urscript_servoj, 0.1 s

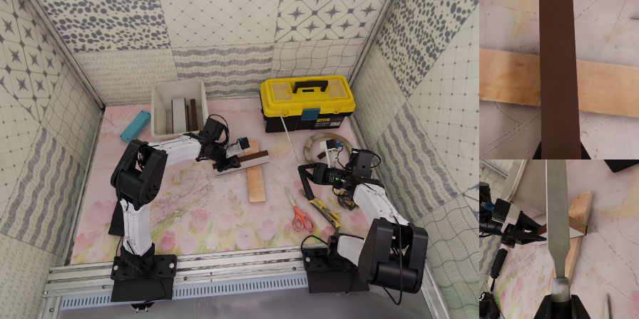R joints -14 65 28 -15 -58 5, 269 -224 146, 53 74 -41, 30 -62 -72, 17. L joints -31 117 75 -20 28 42, 356 -2 55, 10 -63 -77, -98 -18 1, 22. Camera -158 9 920, 52 -2 -85, -4 -100 0
servoj([-0.2368, 1.1272, 0.4896, -0.2589, -1.0155, 0.0891]) # right
rq_move(207) # right
servoj([-0.5456, 2.0349, 1.3040, -0.3527, 0.4807, 0.7261]) # left
rq_move(194) # left

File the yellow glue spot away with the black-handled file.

servoj([-0.2289, 1.1354, 0.5978, -0.3492, -0.9022, -0.1253]) # right
rq_move(255) # right
servoj([-0.5678, 1.9401, 1.3652, -0.4604, 0.4439, 0.6506]) # left
rq_move(255) # left
